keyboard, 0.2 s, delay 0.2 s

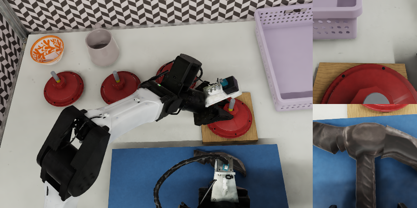R 76 746 163, 4 76 65, 100 -1 -5, 54. L 115 765 376, 82 57 1, 4 -4 -100, 37. Camera 847, -8 88 47, 100 10 0

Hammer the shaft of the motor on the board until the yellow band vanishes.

R> f2 w2 x1 L> f2 x37
